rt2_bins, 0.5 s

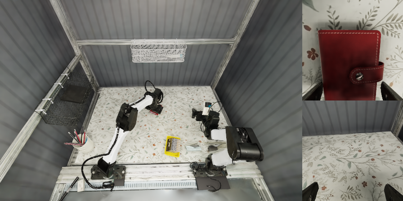R 376 -326 120, 95 0 -32, -3 -100 -9, 95. L 454 6 20, 23 -12 -97, -46 -89 0, 87. Camera -148 42 876, 64 -1 -77, -2 -100 -1

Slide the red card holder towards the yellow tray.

0 128 128 128 128 128 128 1 128 128 128 127 128 128 52
